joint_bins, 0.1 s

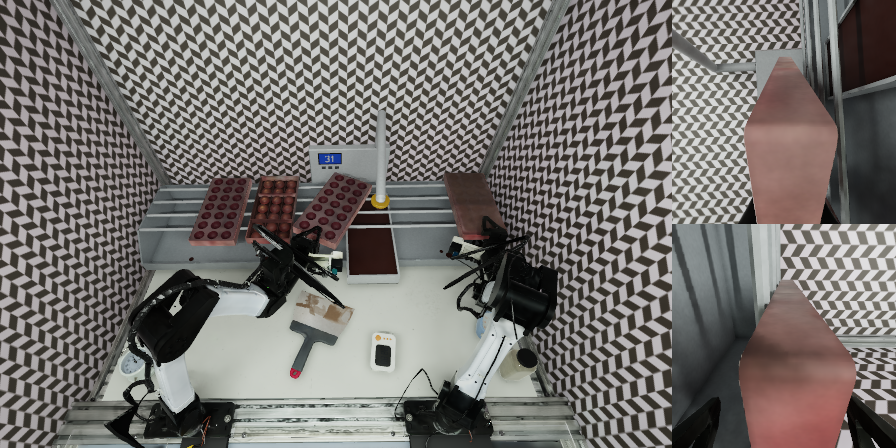R joints -31 119 46 74 -29 -90, 470 -489 135, 100 -3 -1, 1 0 100, 85. L joints -40 107 49 56 -14 92, 425 7 189, 90 -43 -5, -3 6 -100, 24. Camera -112 -53 879, 64 1 -77, -1 -100 -1

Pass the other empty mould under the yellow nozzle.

128 128 128 128 128 128 236 140 120 118 129 132 127 0
